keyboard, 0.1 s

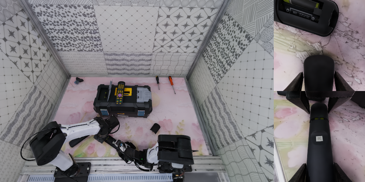R -86 882 195, -68 58 44, 53 -2 85, 46. L -212 873 273, -22 97 15, 51 -2 86, 51. Camera 896, 2 80 60, 100 -2 0

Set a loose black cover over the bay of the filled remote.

R> x17 L> r3 w1 i1 z15
